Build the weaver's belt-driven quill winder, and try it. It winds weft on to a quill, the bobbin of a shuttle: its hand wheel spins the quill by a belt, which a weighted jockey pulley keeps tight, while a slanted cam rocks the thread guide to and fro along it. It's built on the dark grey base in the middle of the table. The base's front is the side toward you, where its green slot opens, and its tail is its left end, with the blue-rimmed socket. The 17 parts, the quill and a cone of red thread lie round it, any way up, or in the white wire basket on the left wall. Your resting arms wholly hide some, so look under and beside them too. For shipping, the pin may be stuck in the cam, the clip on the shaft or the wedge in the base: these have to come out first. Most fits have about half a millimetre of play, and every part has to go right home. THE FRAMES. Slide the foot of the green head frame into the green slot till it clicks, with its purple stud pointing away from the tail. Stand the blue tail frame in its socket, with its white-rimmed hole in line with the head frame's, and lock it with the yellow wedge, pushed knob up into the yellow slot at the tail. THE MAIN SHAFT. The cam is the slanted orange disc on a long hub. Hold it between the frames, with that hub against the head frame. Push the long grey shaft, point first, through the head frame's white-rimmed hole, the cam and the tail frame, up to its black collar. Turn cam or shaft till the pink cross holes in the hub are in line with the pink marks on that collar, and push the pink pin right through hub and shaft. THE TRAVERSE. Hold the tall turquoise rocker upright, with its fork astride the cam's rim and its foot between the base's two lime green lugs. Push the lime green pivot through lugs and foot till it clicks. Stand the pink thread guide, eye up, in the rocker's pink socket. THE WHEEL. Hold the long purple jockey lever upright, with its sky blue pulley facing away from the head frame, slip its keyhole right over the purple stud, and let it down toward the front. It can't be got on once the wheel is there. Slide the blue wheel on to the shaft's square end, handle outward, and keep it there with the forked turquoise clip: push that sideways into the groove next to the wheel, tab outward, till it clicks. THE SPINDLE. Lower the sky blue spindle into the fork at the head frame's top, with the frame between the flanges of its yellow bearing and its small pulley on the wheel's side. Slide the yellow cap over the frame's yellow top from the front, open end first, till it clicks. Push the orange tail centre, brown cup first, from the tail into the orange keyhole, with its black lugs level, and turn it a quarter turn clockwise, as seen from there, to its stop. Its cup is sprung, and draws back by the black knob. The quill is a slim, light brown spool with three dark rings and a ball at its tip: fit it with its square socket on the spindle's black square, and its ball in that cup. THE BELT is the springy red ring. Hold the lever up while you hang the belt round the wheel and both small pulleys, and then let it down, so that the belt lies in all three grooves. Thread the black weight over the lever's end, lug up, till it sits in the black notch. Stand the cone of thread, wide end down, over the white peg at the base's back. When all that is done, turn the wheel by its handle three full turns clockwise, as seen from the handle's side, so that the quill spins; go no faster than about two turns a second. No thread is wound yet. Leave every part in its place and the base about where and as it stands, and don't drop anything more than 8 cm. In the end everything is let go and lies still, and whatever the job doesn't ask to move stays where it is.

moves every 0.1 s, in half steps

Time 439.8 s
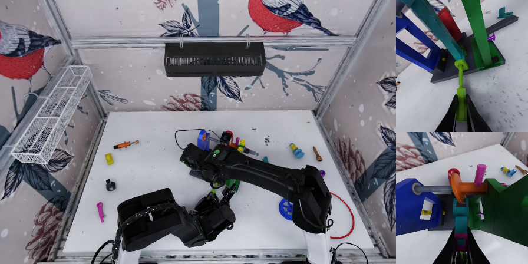C550 R523676366527569567592503460016 L513709348511543590580551467014

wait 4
L504496505
L505496509
L508496514
L507496515
L506498511
L504498505
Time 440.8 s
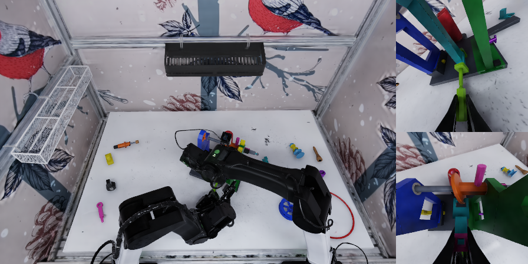C550 R523676366527569567592503460016 L514709350511543590580550467014

L502498503
L501496502
L501496502
hold
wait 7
R500500500500500500514
